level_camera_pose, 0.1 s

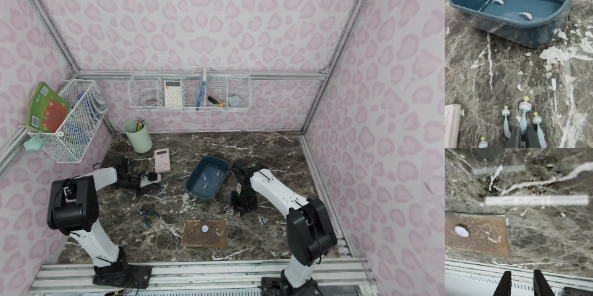R 63 781 318, -22 96 -19, 97 21 -9, 22. L -294 821 463, 74 64 22, 12 20 -97, 8. Camera 877, 0 76 64, 100 0 0
R516695329478596481597521491022 L426705366574564522512520403008

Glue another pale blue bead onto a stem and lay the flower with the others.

R523696329480597485589511455023 L416712368566574516521502402000
